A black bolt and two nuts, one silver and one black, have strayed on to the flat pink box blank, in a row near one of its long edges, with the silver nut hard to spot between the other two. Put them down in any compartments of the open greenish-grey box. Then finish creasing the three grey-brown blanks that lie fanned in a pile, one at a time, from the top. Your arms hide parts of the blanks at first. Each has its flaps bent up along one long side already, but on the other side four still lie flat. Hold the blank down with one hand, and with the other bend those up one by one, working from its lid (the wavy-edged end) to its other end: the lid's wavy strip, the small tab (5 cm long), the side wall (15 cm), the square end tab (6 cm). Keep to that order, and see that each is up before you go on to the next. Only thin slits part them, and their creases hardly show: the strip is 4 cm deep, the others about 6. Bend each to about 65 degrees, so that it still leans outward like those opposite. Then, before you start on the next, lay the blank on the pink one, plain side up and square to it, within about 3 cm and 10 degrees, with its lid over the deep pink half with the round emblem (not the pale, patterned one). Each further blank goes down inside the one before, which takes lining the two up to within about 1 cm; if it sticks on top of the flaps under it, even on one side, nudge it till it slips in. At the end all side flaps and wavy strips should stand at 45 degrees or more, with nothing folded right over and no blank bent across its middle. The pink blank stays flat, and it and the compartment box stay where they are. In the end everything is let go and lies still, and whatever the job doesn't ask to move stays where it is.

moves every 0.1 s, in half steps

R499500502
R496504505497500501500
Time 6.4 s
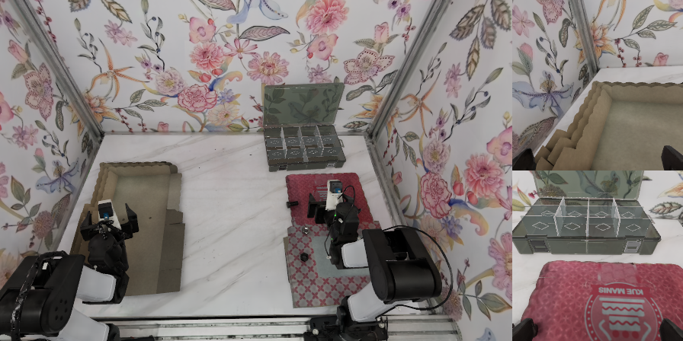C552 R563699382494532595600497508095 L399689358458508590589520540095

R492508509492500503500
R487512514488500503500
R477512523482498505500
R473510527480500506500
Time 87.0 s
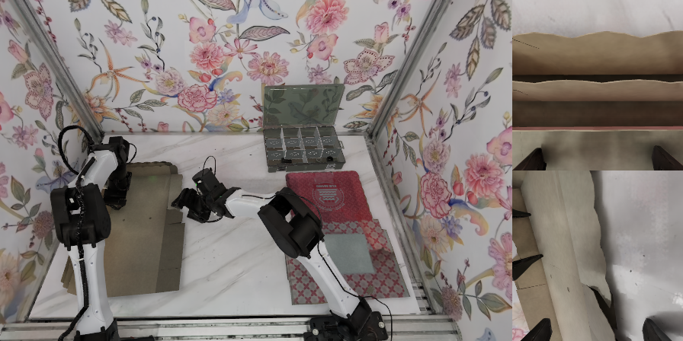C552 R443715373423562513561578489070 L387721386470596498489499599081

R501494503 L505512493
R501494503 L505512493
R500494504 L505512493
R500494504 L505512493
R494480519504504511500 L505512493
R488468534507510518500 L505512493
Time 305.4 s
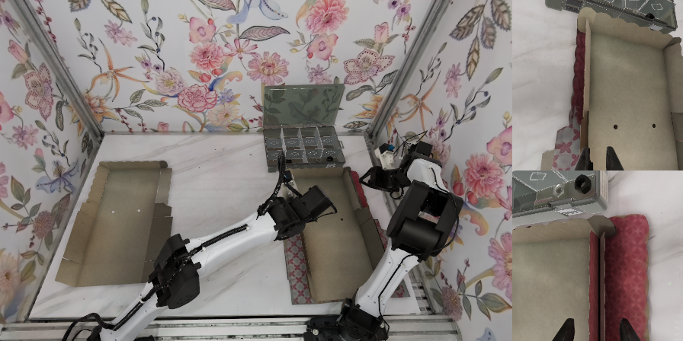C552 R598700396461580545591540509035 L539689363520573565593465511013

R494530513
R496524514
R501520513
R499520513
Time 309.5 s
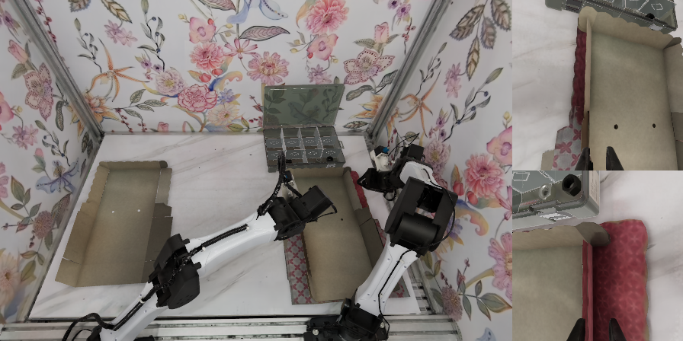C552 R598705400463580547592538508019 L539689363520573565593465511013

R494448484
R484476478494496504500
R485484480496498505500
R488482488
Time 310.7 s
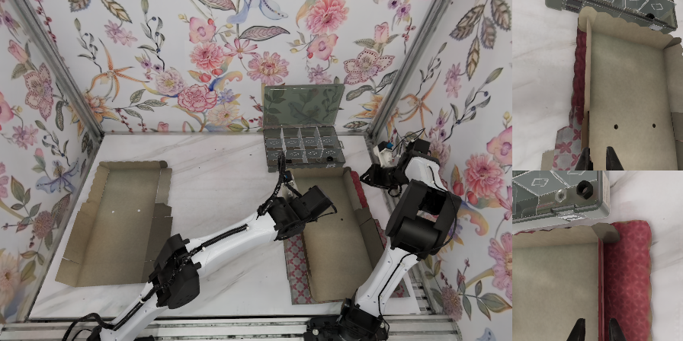C552 R597699398461580545591540508019 L539689363520573565593465511013

R500506500
hold
hold
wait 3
R487482499499500502540 L474496504498494499540
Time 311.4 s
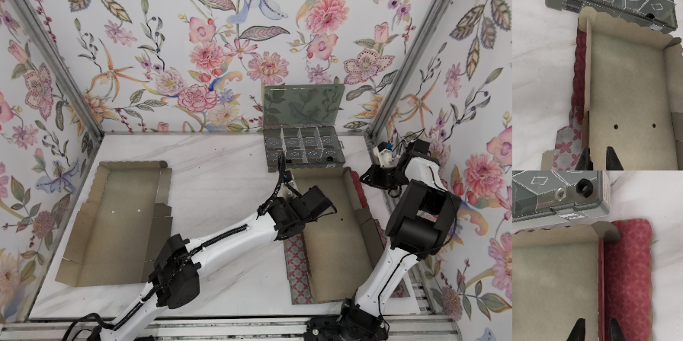C552 R597700398461580545591540508029 L539690363520573565593465511022

R471462496497502503540 L448492508496488500540
R453444493496504505531 L424482510494482499540
R436426492498504506511 L410442522496478494528
R431414492500506504506 L404414526498474488519
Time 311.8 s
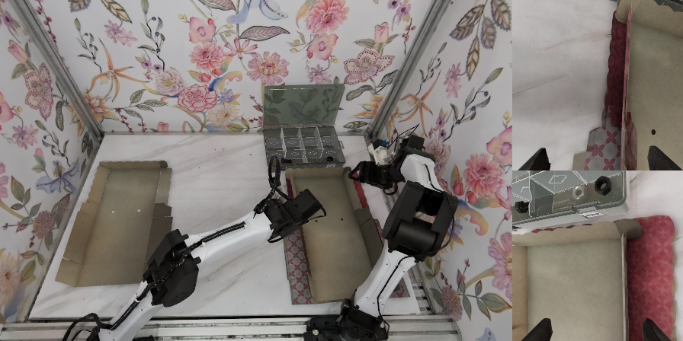C552 R590694397458580543590543507069 L528697364510578562594472520077

R450432494498506504500 L426412520501478487505
R448450490495510507500 L424432510500480491500
R440464487492512508500 L417454505495480496500
R428464486492512509500 L404466504492478499500
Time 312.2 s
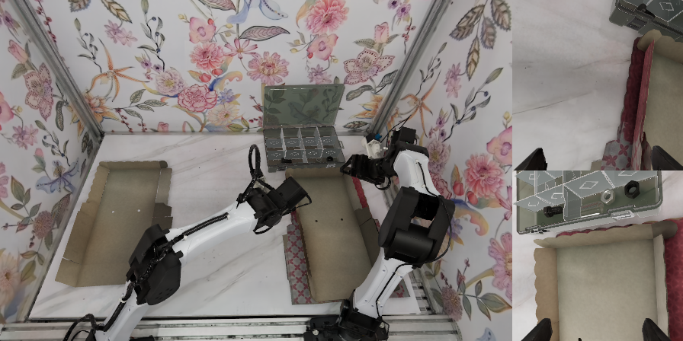C552 R580687396456579543588546505069 L517692367505579561590470531079

R438468486493510506500 L419458511495480496500
R439478489493512506500 L417456510495480496500
R438490486493514506500 L417456505495480496500
R426496485491514507500 L405462502494478498500
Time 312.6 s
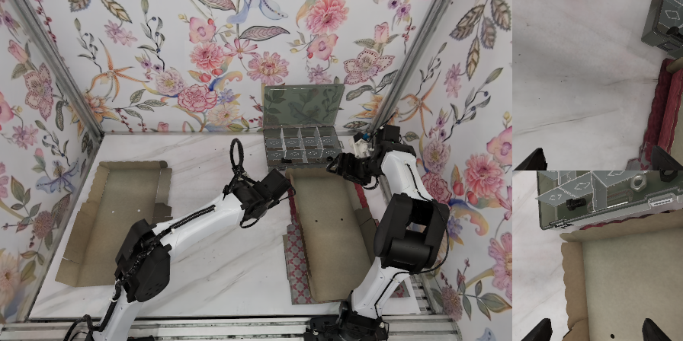C552 R568685392453579540586551500069 L505692370497581559587473542079

R443490495497512503500 L423462502495482496500
R446486503501514503500 L420464503495480496500
R445486502501516503500 L420464503495480496500
R434490497498516504500 L408468501493478497500
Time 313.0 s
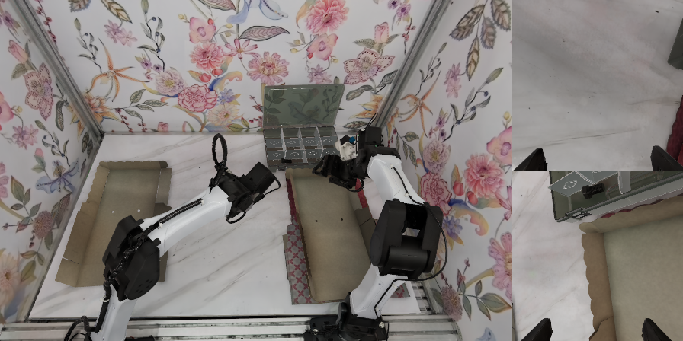C552 R556685390451579538584554495069 L493692372490583556582475552079

R445486502501512503500 L421466501495482496500
R444486504500514504500 L419466500493482495500
R444488504500516504500 L420468498493482495500
R434490502500518504500 L409472498491480496500
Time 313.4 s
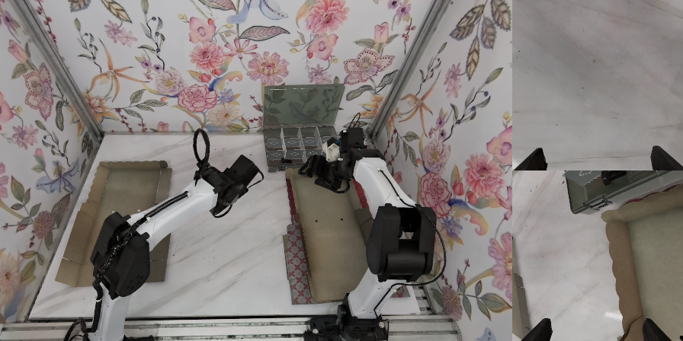C552 R545685388449578536581557491069 L480692374484584552576477561079

R444488504503514503500 L423470497493482497500
R443486506503516503500 L424472495493482497500
R444486508504518506500 L422472494493482497500
R432486505501518507500 L411472494491480496500
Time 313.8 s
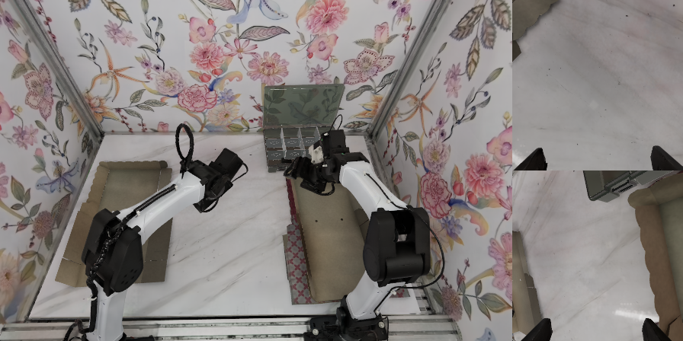C552 R533685386447578535579560486069 L468693377478586546569480569079

R443486506504514506500 L424470495493482497500
R443488510504516506500 L424470495493482497500
R441492509504518506500 L425472492493482497500
R431496507504518506500 L415474494493480497500
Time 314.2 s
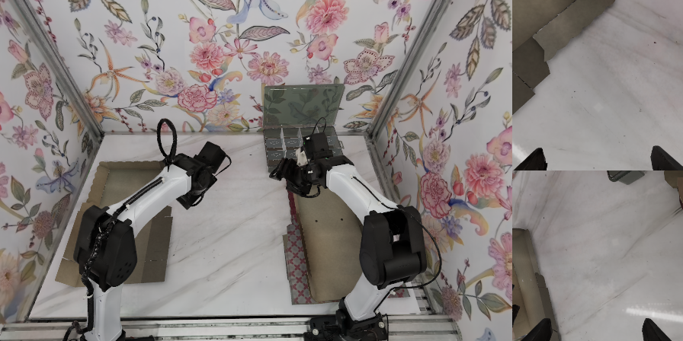C552 R522686384446577534576562482069 L456693378473587540562484577079

R441494509504514506500 L426472494493482497500
R442498512504516506500 L424472493493482497500
R442506514504518506500 L426472494493482497500
R431516514501518507500 L418472499493480497500
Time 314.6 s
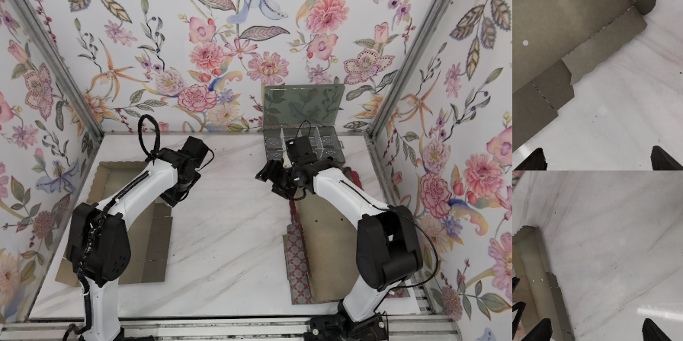C552 R511685382443575535573565479069 L443693379468588534553487584079

R446518514500514504500 L437470499495484496500
R447522516500516504500 L436476501494484498500
R443524517500518504500 L435486498490484498500
R430526515501518507500 L423490502488482497500
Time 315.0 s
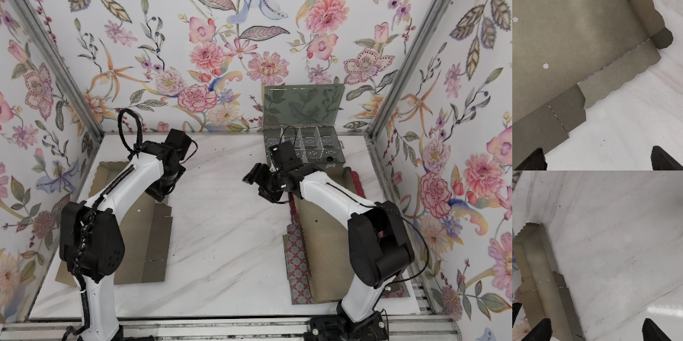C552 R501688380442574535570567475069 L432691382465589530544488589079

R438524512501514507500 L432494501488484497500
R438524512501516507500 L427498497487482499500
R436522516501518507500 L430496496487484499500
R427526516501518507500 L422496499486480498500
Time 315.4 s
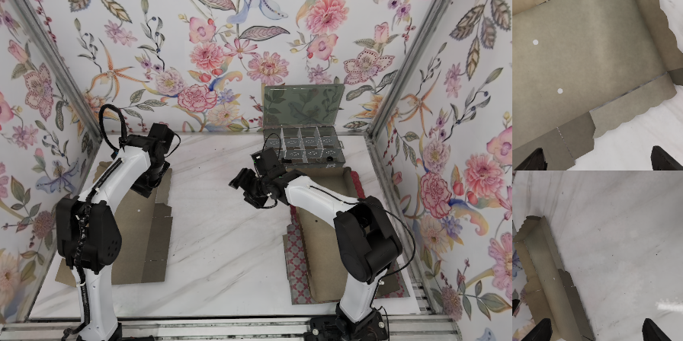C552 R490693378440573533567568470069 L419692384461589523534491594079

R436520516501516507500 L434494497487484499500
R437510520505516509500 L434496496487484499500
R440496528507518509500 L444496489486488498500
R439492530509516510500 L448494490487488499500
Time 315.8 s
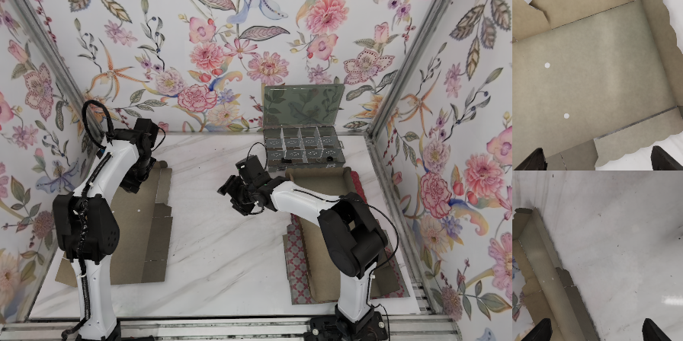C552 R481698375440573532565568465069 L409692386459590517525494597079

R442492527509514510500 L452494490487488499500
R453494528509514508500 L458494486487490499500
R468492530508514506500 L473492486490494498500
R471490531511512505500 L479492484490496498500
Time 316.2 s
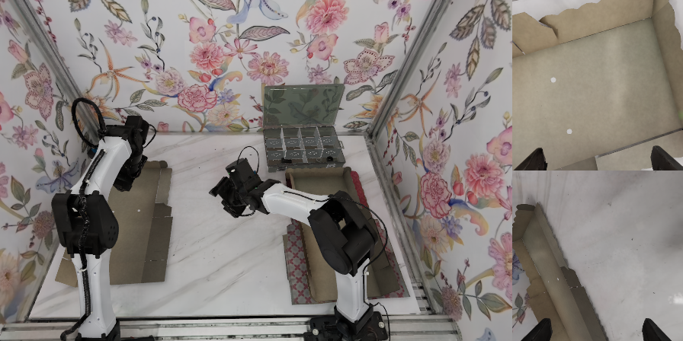C552 R476699375439572532562569463069 L402693387459590512520496598079

R472490529511512505500 L482492486492496499500
R473490527511510505500 L481492489492496499500
R472494525509510504500 L480494487492494499500
R472492525509510504500 L478492486492494499500
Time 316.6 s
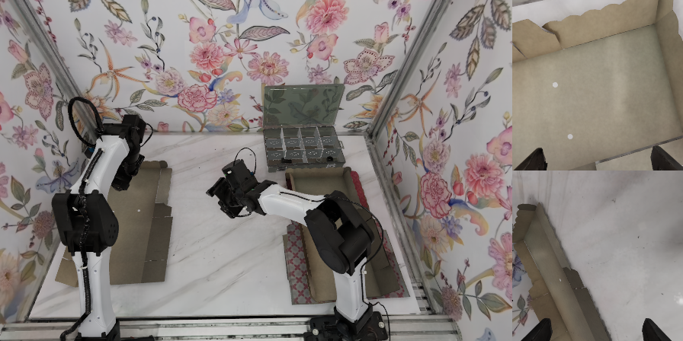C552 R473700375439572533561570462069 L400693388458590510518497598079

R471492527509510504500 L478492486492494499500
R475492526509508504500 L482492486492496499500
R482490527509508504500 L489492486494498499500
R486490527510508502500 L494492484494498499500
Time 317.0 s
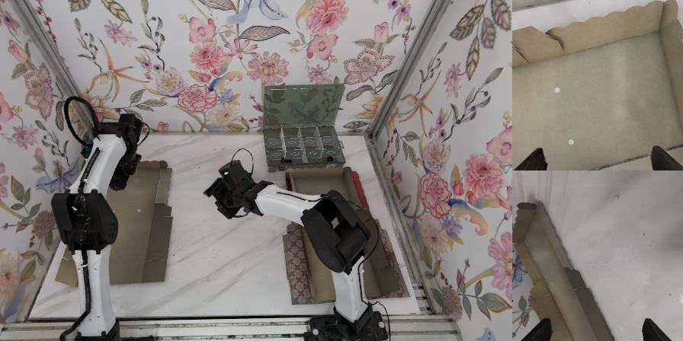C552 R471700374439572533560570461069 L398693388458590509516498599079

R488488528510508502500 L496492485494500499500
R488488528512508503500 L496492485494500499500
R488490528510508502500 L496492485494500499500
R490492522510506502500 L497490488
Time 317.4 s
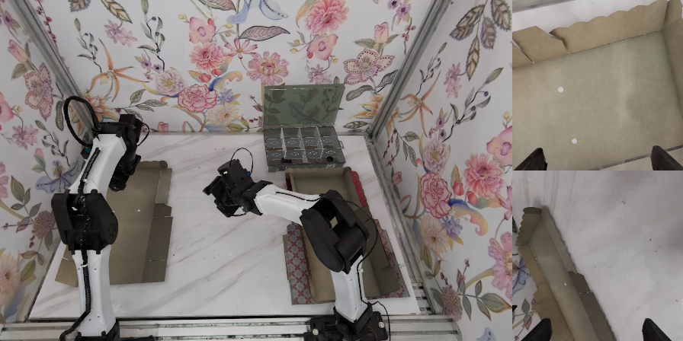C552 R470700377439570536559571462069 L398693387458591507516500599079

R494494515506504501500 L497492492
R497496507 L498496495
R498498504
hold
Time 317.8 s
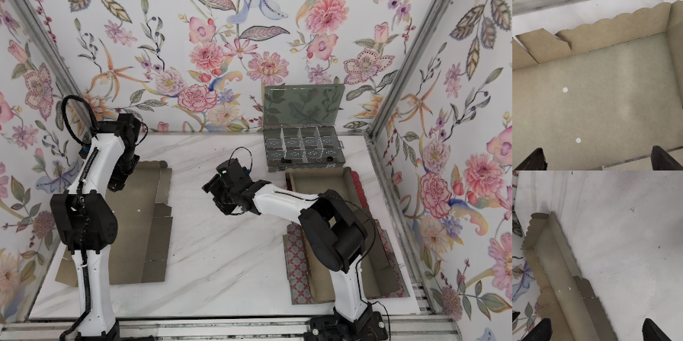C552 R470699378439569539558572463069 L397692386458591506516501599079

hold
hold
L483526499501494498500
L465550500500488496500
L465554500500486496500
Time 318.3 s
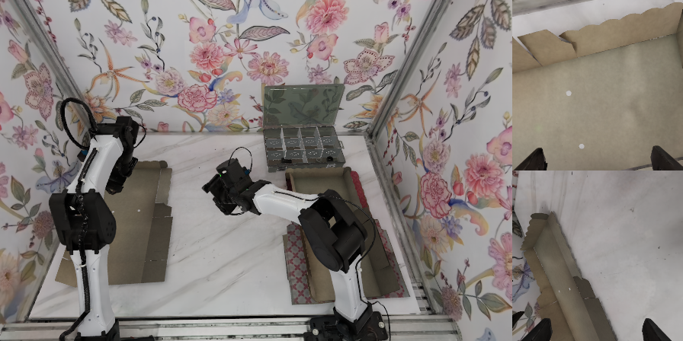C552 R470699378439569539558572463069 L394695384458591503513503599079

L461560505504484495500
L464570508504484495500
L474562509504486495500
L467568510504484495500
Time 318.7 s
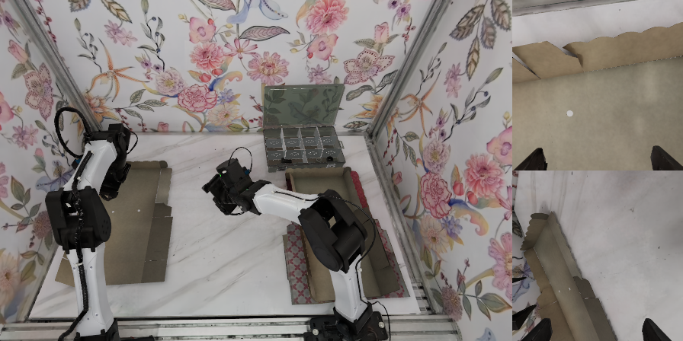C552 R470699378439569539558572463069 L387704384459591499506503600079

L464572508507482494500
L471562507506484496500
L467570505504482495500
L466574509505480493500
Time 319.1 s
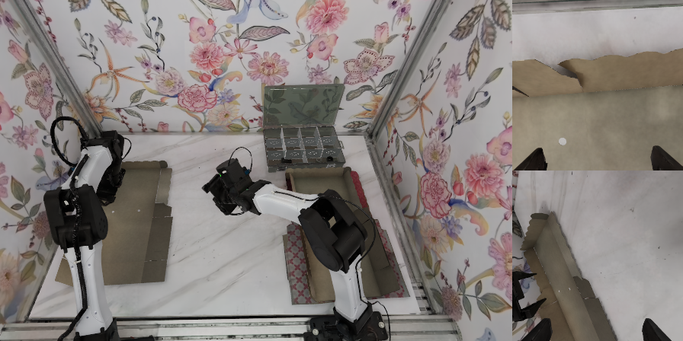C552 R470699378439569539558572463069 L381713384461592497498503600079

L473564508505484493500
L480558506504488495500
L489546510507492499500
L499544513507494499500
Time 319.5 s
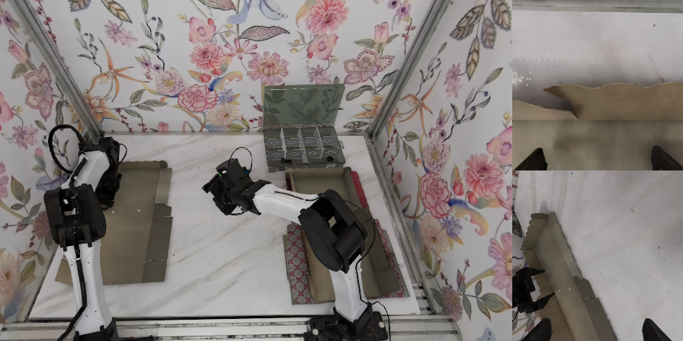C552 R470699378439569539558572463069 L377720384462592495493502600079

L502552510505496498500
L501544507
L504538502
L513536506501500498500
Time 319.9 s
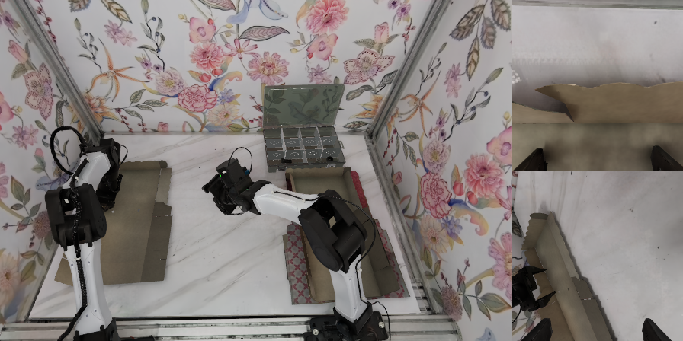C552 R470699378439569539558572463069 L377722385462592496492502600079

L522538510501502498500
L539536515501506498500
L551536518502508496500
L566538520502512496500
L576538520498514495500
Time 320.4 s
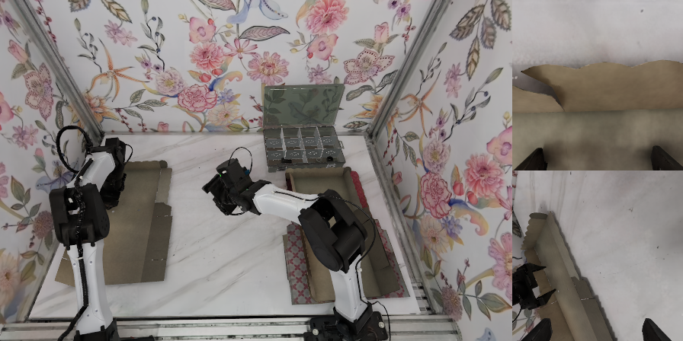C552 R470699378439569539558572462069 L380722387459591498495500600079

L581536515497516492500
L587536516498518490500
L589536517498518488500
L588536512497516488500
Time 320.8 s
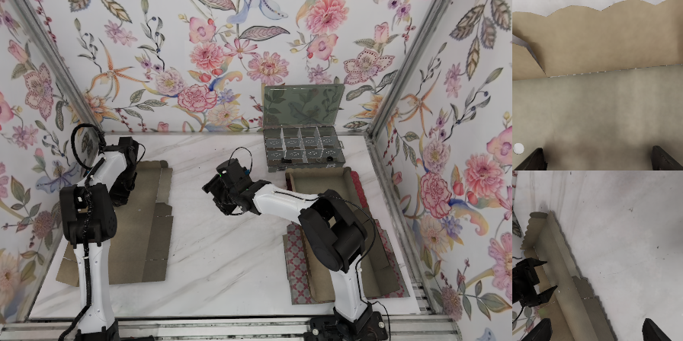C552 R470699378439569539558572462069 L387722390457590501501499600079

L590538509497516488500
L590538509495518487500
L589536506495518487500
L588536503495518487500
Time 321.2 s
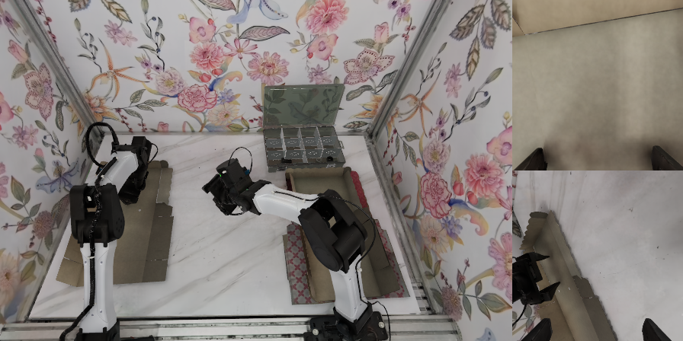C552 R470699378439569539558572462069 L396722392457590505508499600079

L587536501495518487500
L583536499495516487500
L571536496495512487500
L568536495493512486500
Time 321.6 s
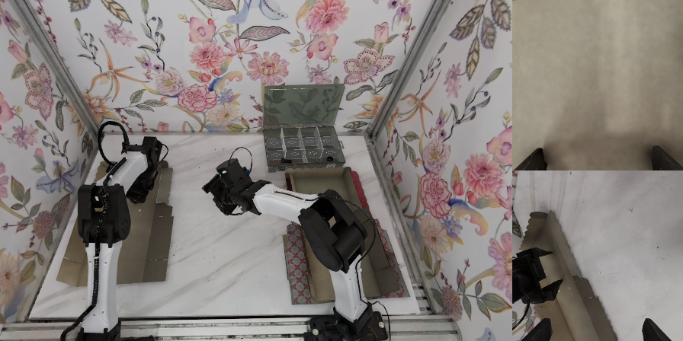C552 R470699378439569539558572462069 L403722393457590507515499599079

L563536495493510486500
L563536495495510487500
L563536495495510487500
L560536493495508487500
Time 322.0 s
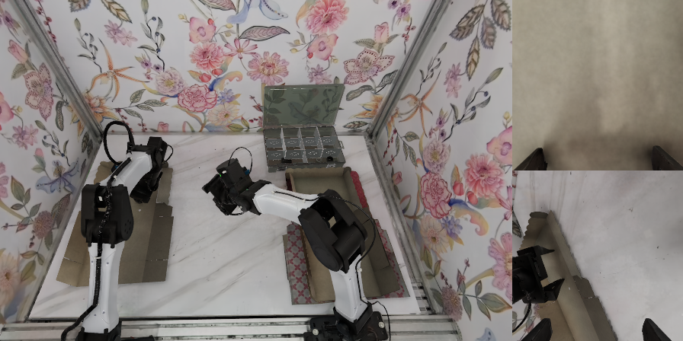C552 R470699378439569539558572462069 L407722394457590508518499598079

L555536493495508487500
L553534493495506487500
L555534493495506487500
L553534493495506487500
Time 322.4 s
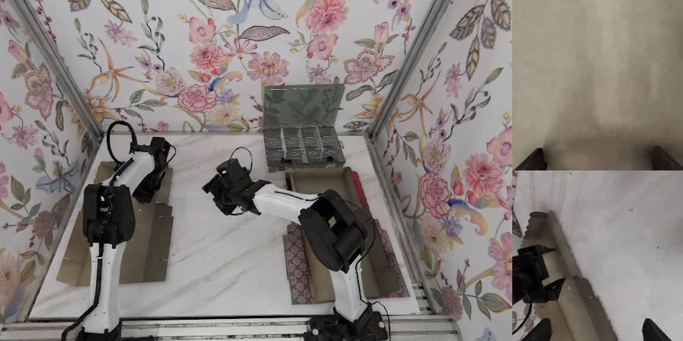C552 R470699378439569539558572462069 L409722394457590509520500598079

L549534493495506487500
L543534492495504487500
L540534493495504487500
L540534493495502487500
L540534493495502487500
L538534493495502487500
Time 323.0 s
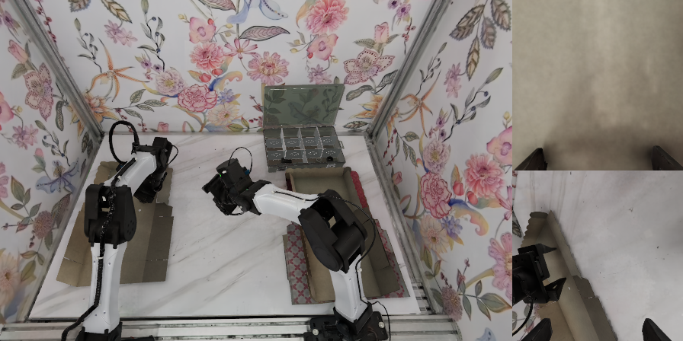C552 R470699378439569539558572462069 L410722394458590509521500598079

L536534492495502487500
L534534493495502487500
L534534493495502487500
L532534492495502487500
L532532492494502489500
L531534489494502489500
L530532491494502489500
L528532490494502489500
L528532490494502489500
L528532490494502489500
L528532490494502489500
L526532490494500489500
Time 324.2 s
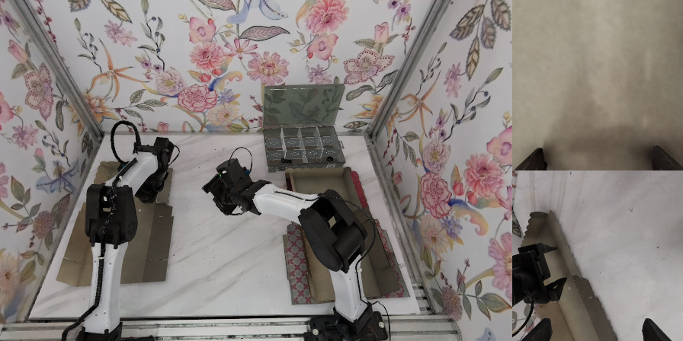C552 R470699378439569539558572462069 L411722394458590510522500598079

L526532490494500489500
L526532490494500489500
L526532491494500489500
L526532491494500489500
L526532491494500489500
L526532491494500489500
L527532492495500487500
L526532491495500487500
L500500500500500500500
hold
hold
hold
hold
L500500500
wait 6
L494470498500506500495
L489440495502512501495
L479418493503522503494
L465396491505528504494
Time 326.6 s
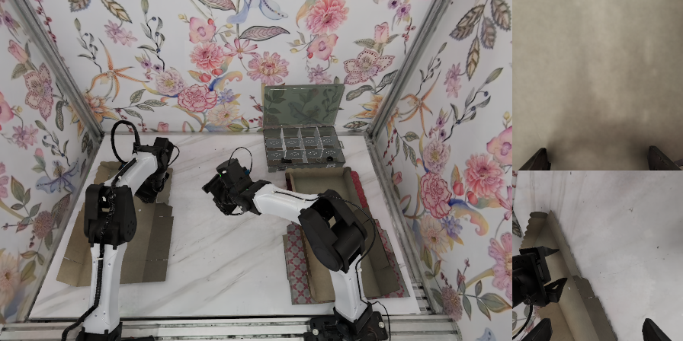C552 R470699378439569539558572463069 L413721392461592509528502596073

L447392497509538508494
L432392510519544512494
L417404514522550514494
L412414521524552515494
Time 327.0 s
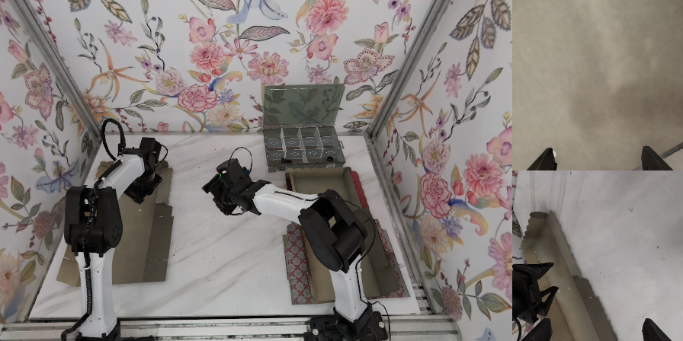C552 R470699378439569539558572463069 L407716388466593515548503588064

L414420528526556516494
L417418531528558516494
L418416532530558517494
L420412533531558518494
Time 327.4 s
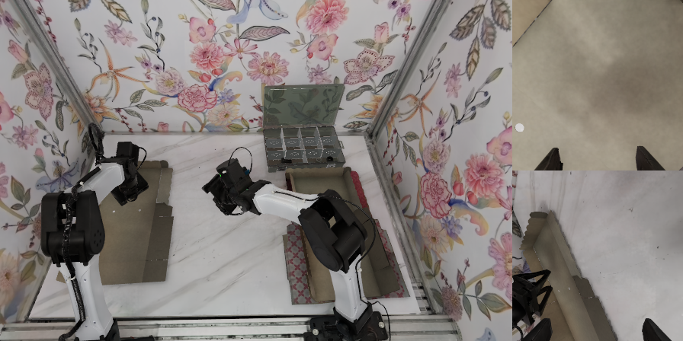C552 R470699378439569539558572463069 L398715386473593526569500572056

L420410533531558518494
L419410530531558520494
L420410529531558520494
L420412524531558520494
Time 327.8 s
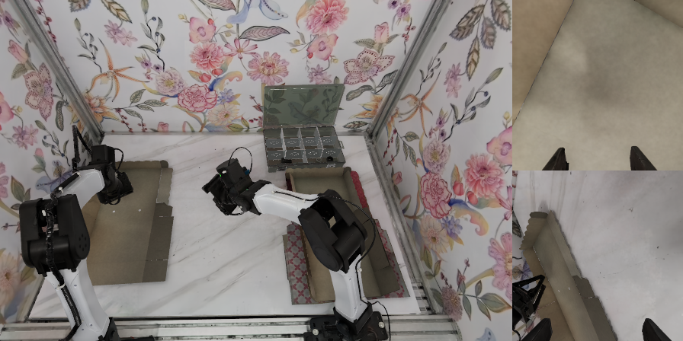C552 R470699378439569539558572463069 L390713387483591537586496550047

L421412520531558520494
L422412519531558520494
L425414518530558522500
L425416518530558522500
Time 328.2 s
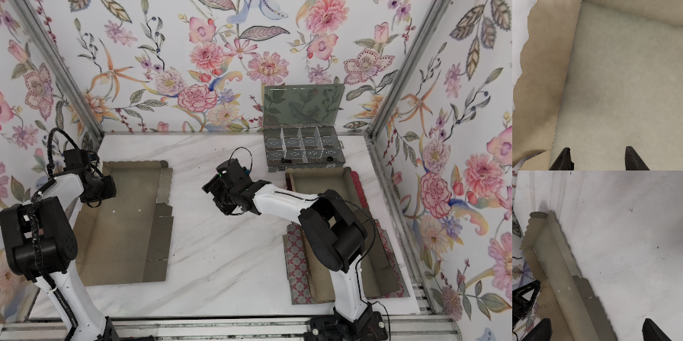C552 R470699378439569539558572463069 L381712386493589544596493528041

L442420518526542520500
L447424523524528519500
L449432522523514518500
L446444518519506517500
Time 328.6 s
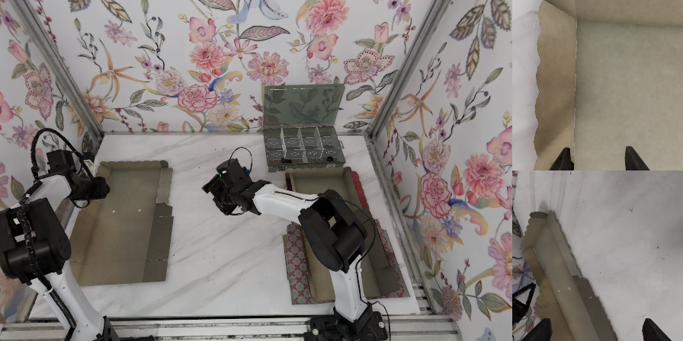C552 R470699378439569539558572463069 L377709387501587550599493510041

L442452512515502515500
L438456512514498517500
L444458513514496517500
L449460513513496516500
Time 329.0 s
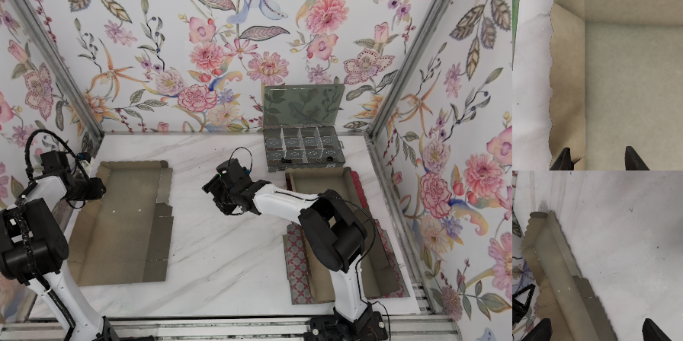C552 R470699378439569539558572463069 L374709386502586551599493508041

L448462514513496515500
L444464513513496515500
L440462513513496515500
L445456516514496517500
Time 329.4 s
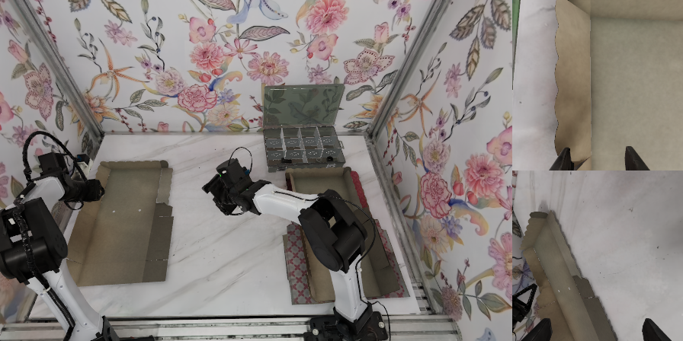C552 R470699378439569539558572463069 L372711386502586550599492508041

L452452516514496517500
L458452517514496517500
L458452517514496517500
L458452517515496515500
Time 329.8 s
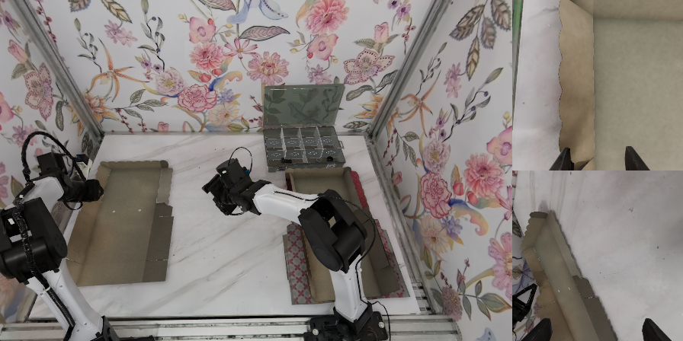C552 R470699378439569539558572463069 L371711386502586551599493508041

L458452517515496515500
L461454516513494515500
L471460511510496513500
L483468508507496509500
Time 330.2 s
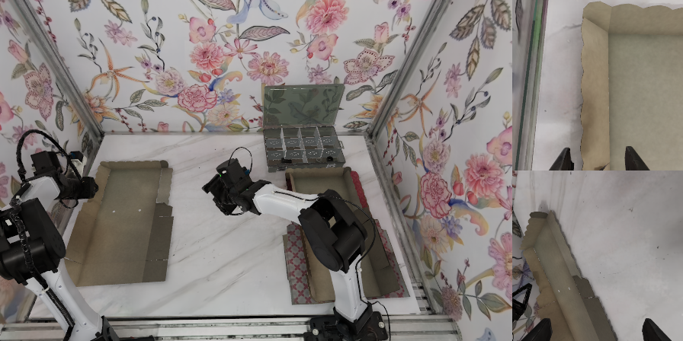C552 R470699378439569539558572463069 L367708388498584554600497509041

L492476503504498506500
L496480500
L497484501
L500490500
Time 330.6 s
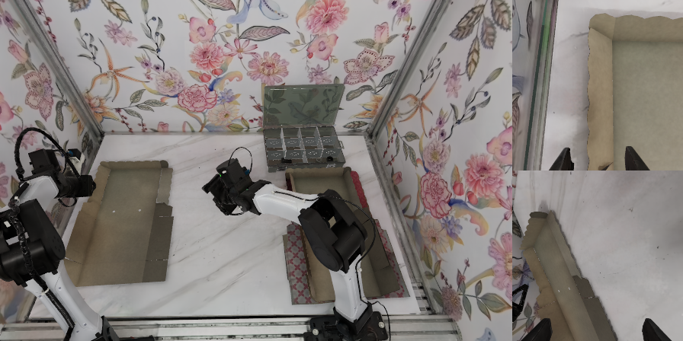C552 R470699378439569539558572463069 L366705388496583556600499509041

hold
L503502499
L503504499
L503504499
L503504499
L503504499
L503504499
L503504499
hold
L503504499
L500522509500500496500
L500540520500500491500
L500558530500502489500
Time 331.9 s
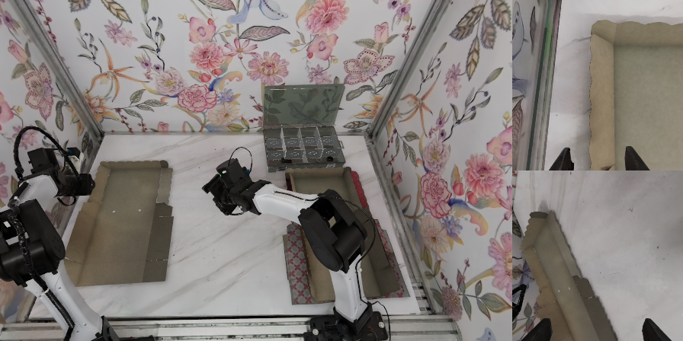C552 R470699378439569539558572463069 L365705390495582557600499509041

L501578538500502485500
L509586526497502481500
L515580515499502482500
L521552511501502487495
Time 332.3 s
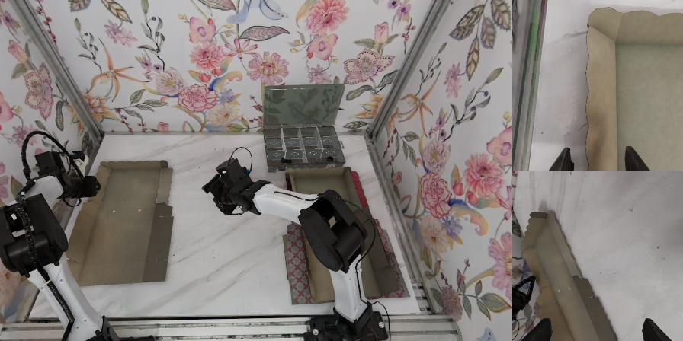C552 R470699378439569539558572463069 L366713393500583556599494509039

L524534510502500490495
L523534503500500491494
L520538498497500492494
L519538495495502491494
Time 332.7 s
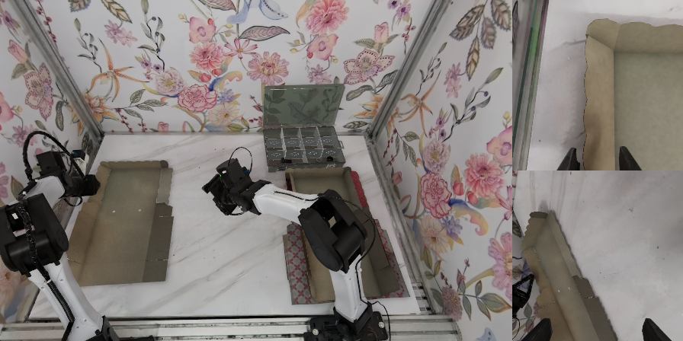C552 R470699378439569539558572463069 L366713394500581558599494510031

L518538495495502491494
L516538494495502491494
L516538494495502491494
L514536493494502493494
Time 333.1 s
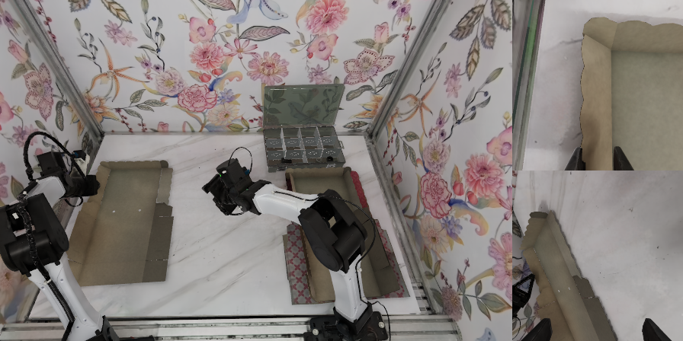C552 R470699378439569539558572463069 L367714394501581558599492509023

L511532494496500494494
L509522495497500497494
L503508497498500499494
L499498502500500500494
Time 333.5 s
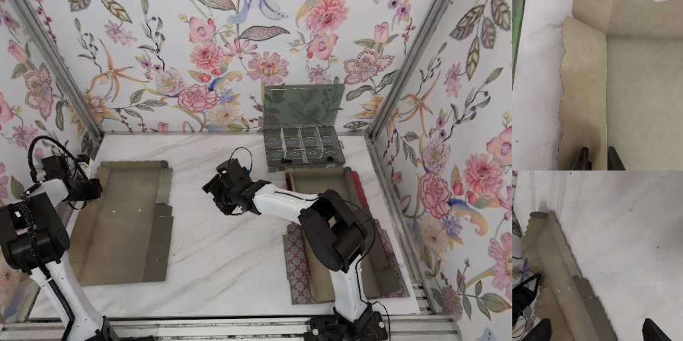C552 R470699378439569539558572463069 L368718393503583556599490509014

L497496503502500501494
L497496503502500501495
L497496503502500501495
L497496501500500500495
